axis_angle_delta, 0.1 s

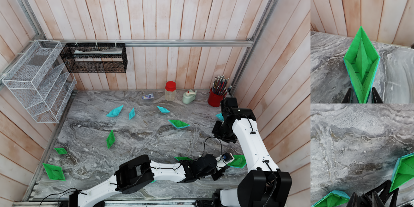R 265 -337 173, 19 -9 -98, -51 -86 -2, 22. L 178 -370 60, 27 -90 -35, -96 -29 0, 21. Camera -141 -28 901, 65 0 -76, -1 -100 -1

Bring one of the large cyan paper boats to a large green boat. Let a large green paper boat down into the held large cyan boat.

right position: 1.9 6.6 1.4; rotation: -0.19 -0.47 0.86 9.8; gripper: 2.3
left position: 0.0 0.0 -0.9; rotation: -0.01 0.32 0.95 0.2; gripper: 1.8
